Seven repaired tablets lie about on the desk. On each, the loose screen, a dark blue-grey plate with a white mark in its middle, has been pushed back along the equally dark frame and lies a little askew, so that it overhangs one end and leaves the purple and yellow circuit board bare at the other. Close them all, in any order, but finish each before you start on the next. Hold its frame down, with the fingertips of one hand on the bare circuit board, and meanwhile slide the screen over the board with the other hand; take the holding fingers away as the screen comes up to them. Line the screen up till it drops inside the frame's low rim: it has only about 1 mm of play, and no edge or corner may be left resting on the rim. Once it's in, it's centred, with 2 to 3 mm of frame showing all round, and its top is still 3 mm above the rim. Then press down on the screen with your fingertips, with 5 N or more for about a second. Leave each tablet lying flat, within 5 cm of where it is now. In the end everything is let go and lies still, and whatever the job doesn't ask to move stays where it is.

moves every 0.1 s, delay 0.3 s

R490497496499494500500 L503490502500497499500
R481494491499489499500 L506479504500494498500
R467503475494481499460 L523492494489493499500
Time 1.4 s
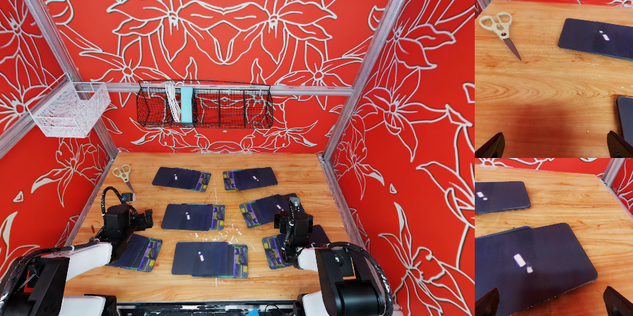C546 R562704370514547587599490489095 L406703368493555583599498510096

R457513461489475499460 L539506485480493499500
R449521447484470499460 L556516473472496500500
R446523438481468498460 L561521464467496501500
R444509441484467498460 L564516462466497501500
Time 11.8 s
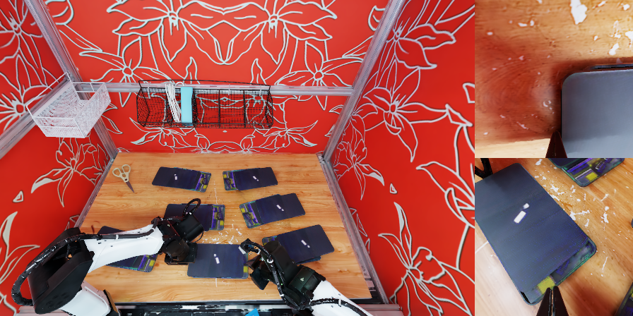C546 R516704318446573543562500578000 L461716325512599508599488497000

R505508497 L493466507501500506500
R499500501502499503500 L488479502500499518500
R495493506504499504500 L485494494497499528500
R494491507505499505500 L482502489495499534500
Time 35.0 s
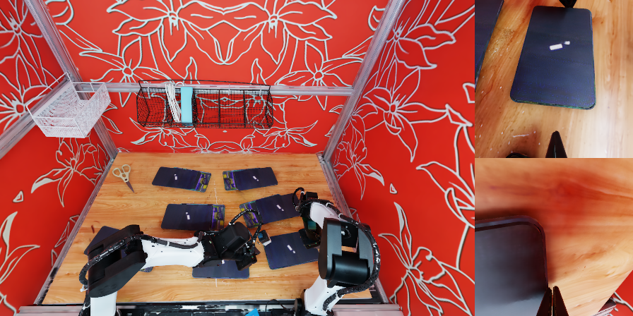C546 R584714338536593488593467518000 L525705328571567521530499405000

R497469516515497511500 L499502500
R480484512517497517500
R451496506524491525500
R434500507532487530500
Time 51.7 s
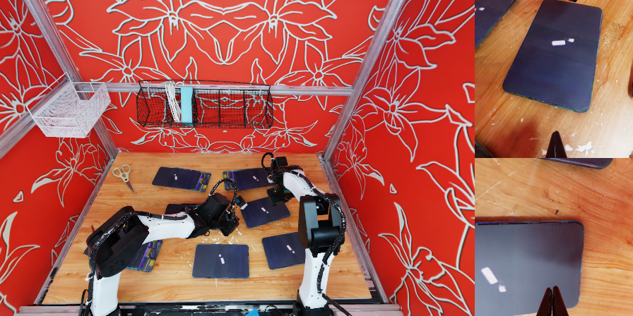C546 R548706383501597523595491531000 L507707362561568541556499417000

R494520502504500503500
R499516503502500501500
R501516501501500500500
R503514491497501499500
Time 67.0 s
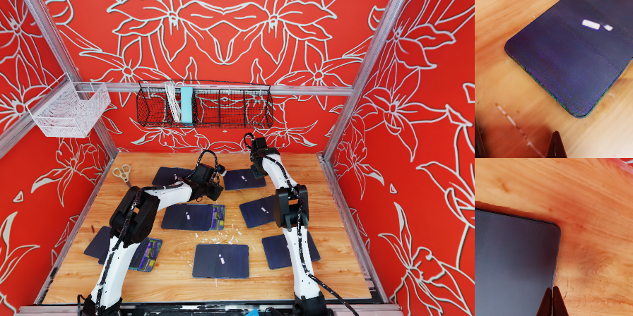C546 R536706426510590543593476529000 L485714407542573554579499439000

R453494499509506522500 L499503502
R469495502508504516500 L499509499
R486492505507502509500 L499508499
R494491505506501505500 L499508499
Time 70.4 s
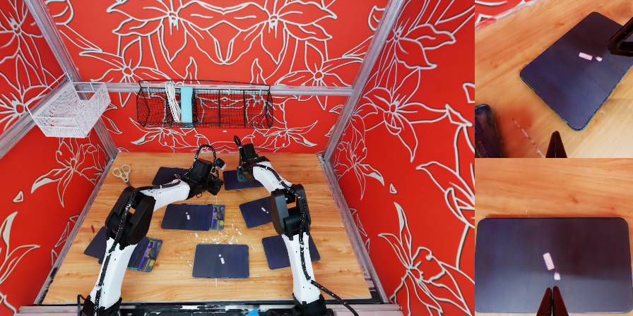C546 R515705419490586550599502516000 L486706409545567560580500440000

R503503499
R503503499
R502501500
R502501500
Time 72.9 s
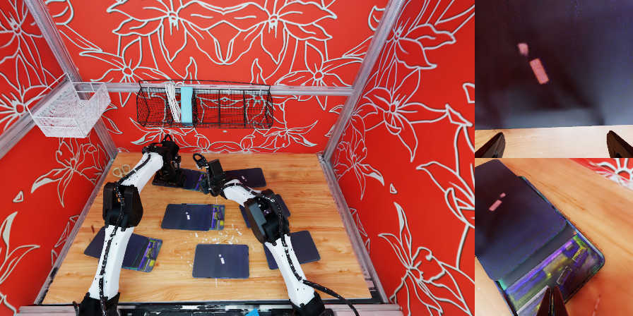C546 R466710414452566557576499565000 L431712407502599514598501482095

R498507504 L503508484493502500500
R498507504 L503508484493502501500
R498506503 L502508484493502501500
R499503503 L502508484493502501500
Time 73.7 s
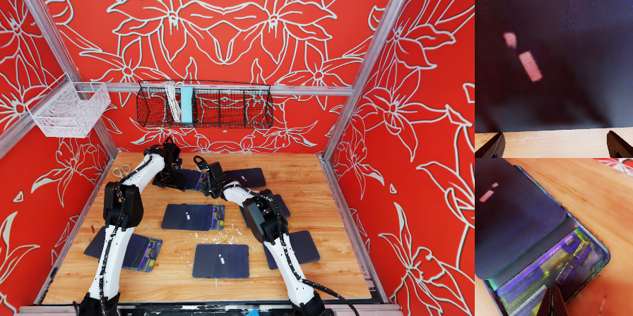C546 R466714414452566557577499564000 L432715404501599510598501481095

L499497502
L499497502
L499497502
L499497502
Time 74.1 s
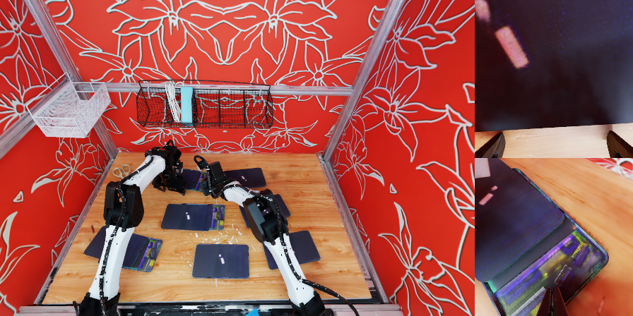C546 R466713415452566558577500564000 L432717402501600506598500480095

L500497502
L499498502
L499497502
L499498502
L500498501
R502508496497500499500 L501497507503500499500
R504515492494500497500 L502497512505500499500
R505517491494500497500 L503496516507500499500
R505519491494500496500 L504495520509500498500
R505520490493500496500 L504495521510500498500
R506522489493500496500 L503494520509499498500
R507525488492500495500 L503494518508497498500
R507527487491500495500 L503493518508495497500
R508530486491500495500 L501494512505494498500
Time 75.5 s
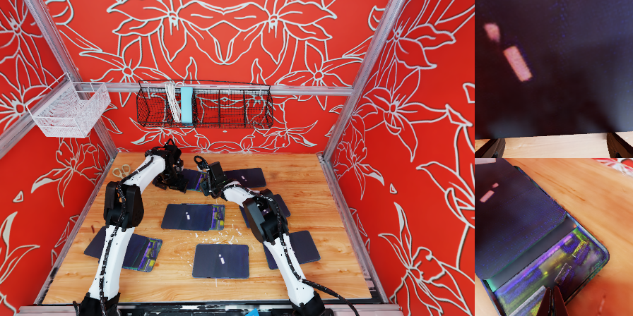C546 R466714414452566558577500564000 L433717405503599512598500480095

R509532485490500494500 L501495509504494498500
R507528488492500495500 L498497494497495500500
R505524490493500496500 L496499480491496502500
R504521492495500497500 L496481481495498501460
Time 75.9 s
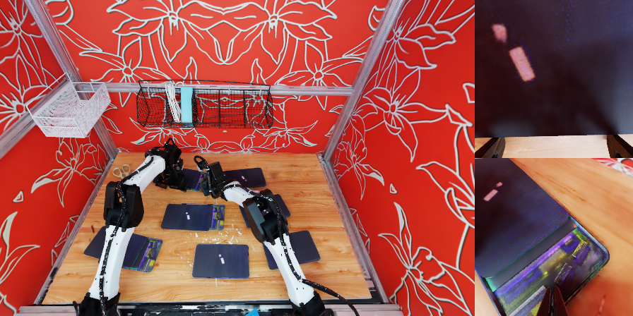C546 R466714414452566558577500564000 L433717406503599513598499482095

R503517494496500498500 L497463486500499500460
R502516495497500498500 L490455498503502499460
R502514496497500499500 L482451512506504498460
R501512496 L467465527509507497460
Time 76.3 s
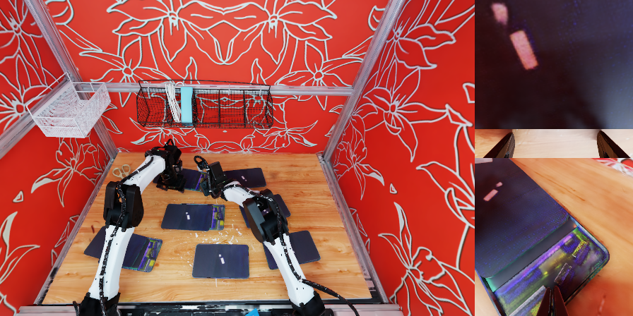C546 R466714414452566558577500564000 L433717403502600509599499484067

R501511497498500499500 L452482534509509496472
R501509497 L437507539512511497489
R501507498 L432521545515514497500
R500505498499500500500 L440511553522516497500
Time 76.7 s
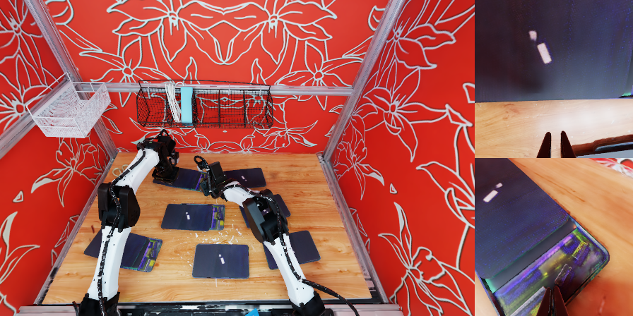C546 R466714414452566558577500564000 L426702408505598518598499479000

R500504499 L450490564529517497500
R500502500500500500500 L471499551523514497500
R499500500 L485514535515511496500
R499499501501500501500 L499515525510509497500
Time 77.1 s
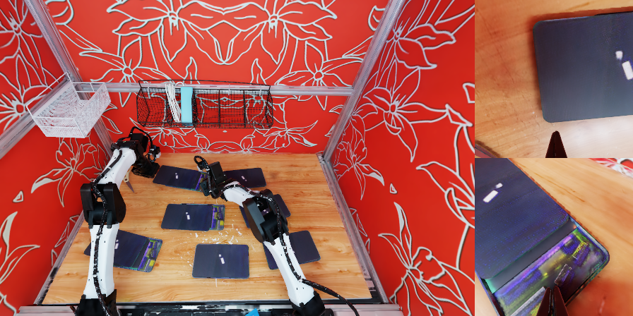C546 R466714415452566558577500564000 L405706417509596528596499473000

R498497501 L503511523508506498500
R499498500 L505521511501503499500
R500499499499500500500 L506530499496501499500
L506525498496500499500
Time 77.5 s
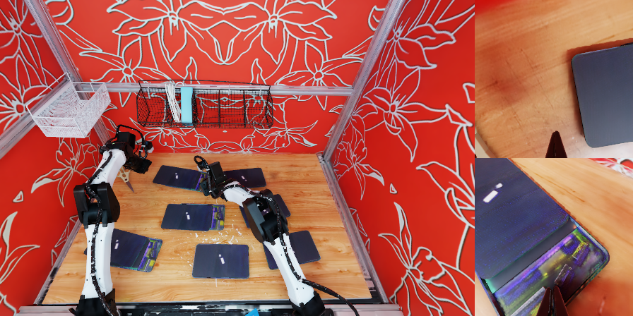C546 R466714415452566558577500564000 L397706426513590540594502465000

L506521499497500499500
L504511504
L503508505
L502508505
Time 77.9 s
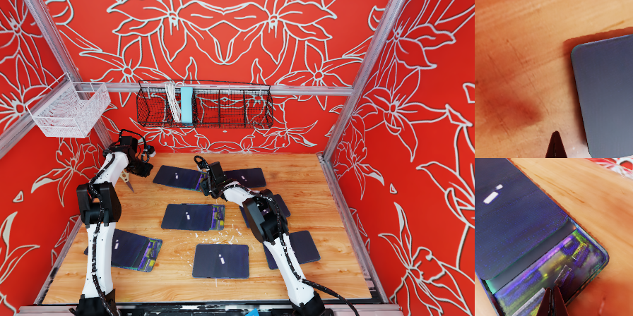C546 R466714415452566558577500564000 L398712425514592537593500464000

L502508505
L502508505
L502506504
L501502503
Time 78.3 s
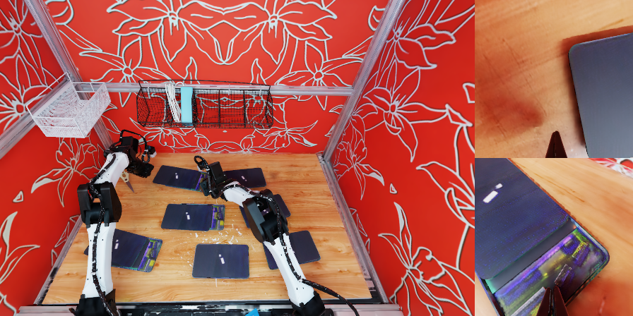C546 R466714415452566558577500564000 L399713425515592537593500464000

L501496504
L500492504
L500493503
L500495502
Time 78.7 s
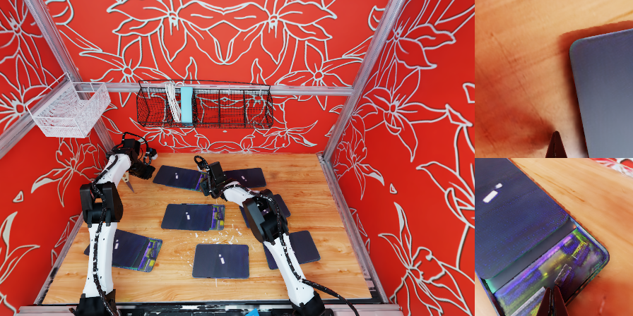C546 R466714414452566558577500564000 L399716425515592535593499464000

L500496501
L500497500
L500497500
hold
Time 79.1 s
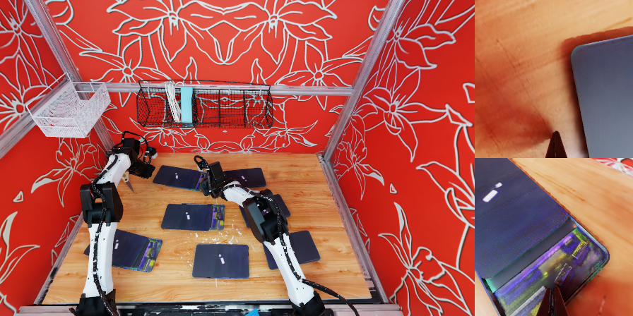C546 R466714414452566558577501564000 L399715426515592537593499464000

hold
R505517492495500496500 L503501496498499503500
R511536484490500492500 L506503493496498505500
R516549479487500490500 L509504492495498508500
R520562474484501487500 L510505491494498509500
R519561474484501488500 L509504491495498510500
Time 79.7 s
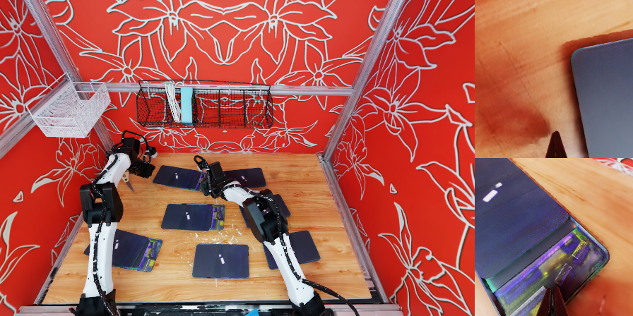C546 R466714414452566557577501564000 L400715426514592537594500465000

R519560475484501488500 L508503493496497511500
R518560475484501488500 L507504493496497511500
R518559475485501488500 L509504492496497511500
R514543482489501491500 L512503492497498510500
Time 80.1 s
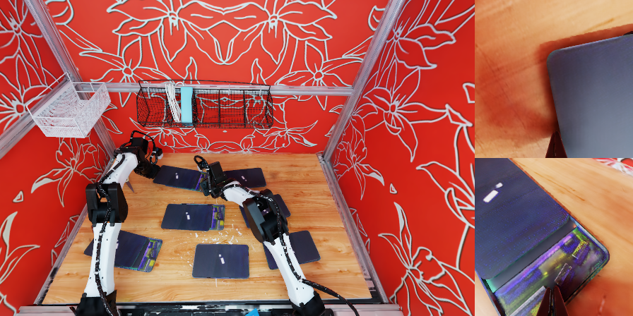C546 R466714414452566557577501564000 L405716425506594534593506464000

R510527488493501494500 L512503493497498510500
R501489500502500500500 L511503493498498509500
R492450512510500506500 L508503493498498508500
R492438511511499507500 L506502493498498508500
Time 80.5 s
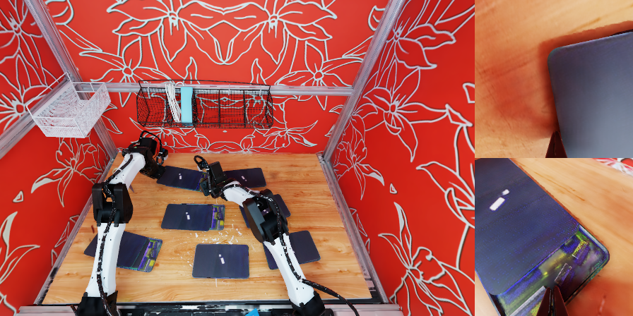C546 R466714414452566557577501564000 L409716424499595533593513465000

R492425511512499507500 L504502493498498507500
R496431504509499506500 L504502493498498508500
R501441499506499503500 L506502492498498508500
R509462491504499502500 L507502492498498508500
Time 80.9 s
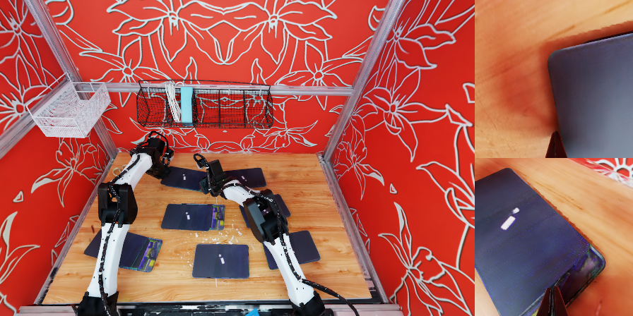C546 R465709416451564559577500564000 L414716424493594533592519465000

R516480486504499501500 L508501492498498508500
R522488480503499501500 L509501492498498508500
R523487481505499501500 L509501492499498507500
R518502482502499500500 L509502492499498505500
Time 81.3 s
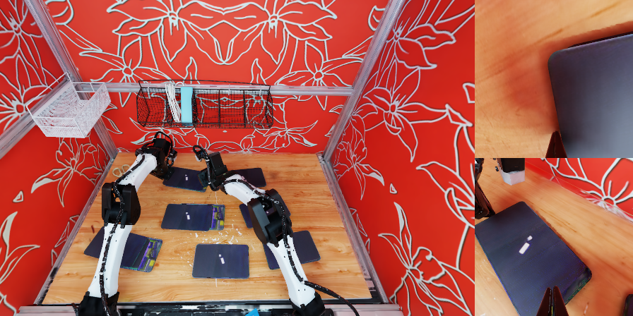C546 R465698415449561561577500564000 L417715423488594533591524465000

R513517482499500498500 L509503493499499504500
R506513488 L508503493
R503506494 L509504493
R500494500504500501500 L500481500503501499500
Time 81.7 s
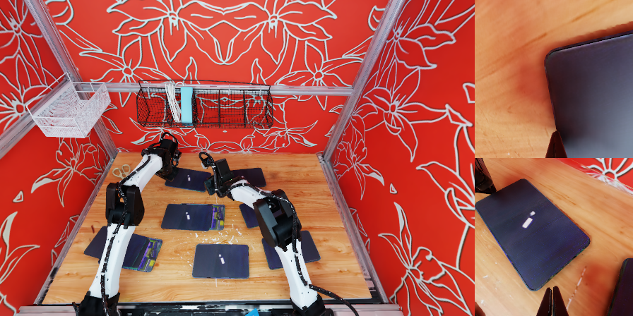C546 R473704406451566557577502564000 L420715423482592533589530466000

R499490502505500501500 L491458507509502497500
R499491502505500501500 L509445508511500490500
R500491502504500501500 L528434509514498483500
R501491502504500501500 L545447509516494476500
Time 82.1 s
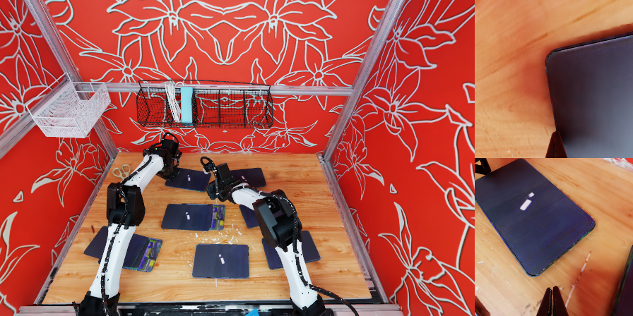C546 R474707404452569555577502564000 L420714423481592534589531467000

R501490502503500501500 L554466505516491471500
R500490502503500501500 L559482497513491471500
R500492502 L559489495512491472500
R500496501 L543490498511493479500
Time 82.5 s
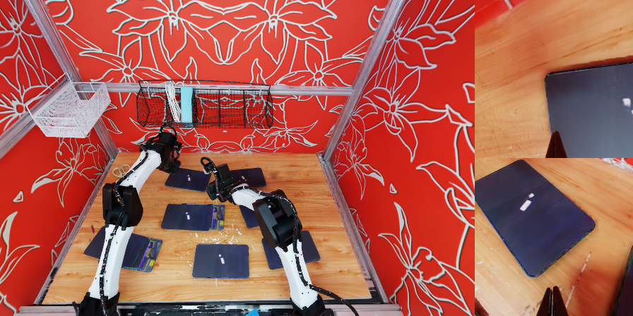C546 R474708404452568556577502564000 L428703425494590543594520472000

L526489499509495486500
R500503499 L510485504509496492500
R500503499 L502485505507498496500
R500503499 L497486505506498498500
